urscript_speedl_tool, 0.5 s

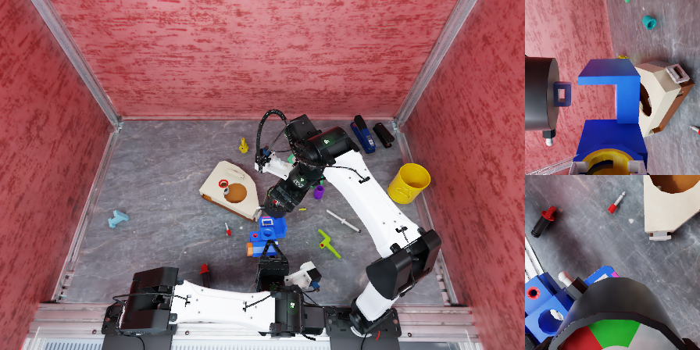R 40 674 343, -43 90 -4, 48 27 83, 68. L 14 733 230, -5 31 95, -13 94 -31, 36. Camera 924, -1 85 52, 100 1 0

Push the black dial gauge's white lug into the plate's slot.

speedl(in_tool([0.014, -0.006, 0.055, 0.05, -0.17, 0.09]), a=5) # right
rq_move(185) # right
speedl(in_tool([0.000, -0.003, -0.001, 0.01, 0.00, -0.02]), a=5) # left
rq_move(255) # left
